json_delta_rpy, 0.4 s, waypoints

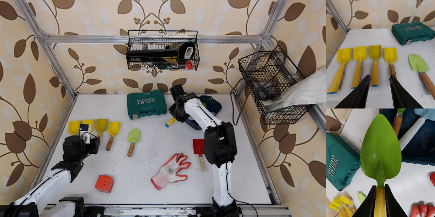R 462 -135 113, 36 9 -93, -62 -72 -31, 18. L 323 294 116, 86 -5 -51, -6 -100 0, 46. Camera -132 -63 889, 64 1 -76, 0 -100 -1

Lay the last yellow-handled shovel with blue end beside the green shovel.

{"right": {"position": {"x": -87.8, "y": 122.1, "z": -28.8}, "rotation": {"roll": -10.4, "pitch": 3.8, "yaw": 30.6}, "grip": 0.00}, "left": {"position": {"x": 0.0, "y": 0.0, "z": 0.1}, "rotation": {"roll": 0.0, "pitch": 0.0, "yaw": 0.1}}}
